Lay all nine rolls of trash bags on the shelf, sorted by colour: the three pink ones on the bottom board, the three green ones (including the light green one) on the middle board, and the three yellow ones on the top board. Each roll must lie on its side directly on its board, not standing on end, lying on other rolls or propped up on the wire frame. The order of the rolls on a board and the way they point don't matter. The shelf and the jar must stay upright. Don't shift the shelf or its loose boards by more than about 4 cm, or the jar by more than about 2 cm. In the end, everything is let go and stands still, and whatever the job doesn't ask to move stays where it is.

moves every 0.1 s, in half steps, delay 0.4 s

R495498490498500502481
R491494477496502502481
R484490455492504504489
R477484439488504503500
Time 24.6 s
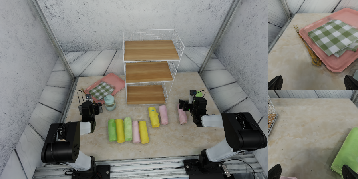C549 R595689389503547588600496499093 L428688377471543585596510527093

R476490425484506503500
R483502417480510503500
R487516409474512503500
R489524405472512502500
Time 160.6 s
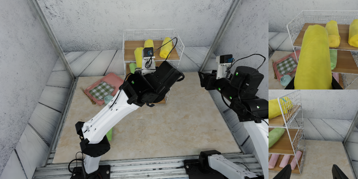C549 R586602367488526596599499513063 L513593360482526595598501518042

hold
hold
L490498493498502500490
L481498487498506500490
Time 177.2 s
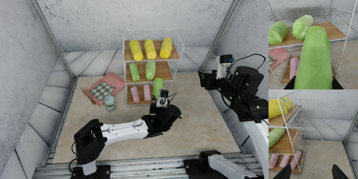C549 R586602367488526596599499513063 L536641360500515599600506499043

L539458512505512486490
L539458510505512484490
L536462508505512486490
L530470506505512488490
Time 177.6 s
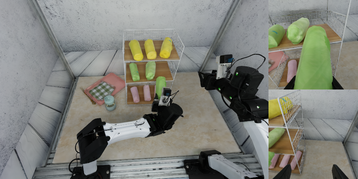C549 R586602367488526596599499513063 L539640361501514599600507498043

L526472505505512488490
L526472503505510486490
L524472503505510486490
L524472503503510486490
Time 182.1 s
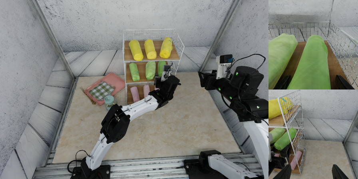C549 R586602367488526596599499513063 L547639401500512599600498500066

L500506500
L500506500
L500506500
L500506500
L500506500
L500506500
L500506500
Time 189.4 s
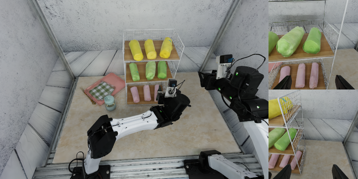C549 R586602367488526596599499513063 L546633368500512599600500500066

done
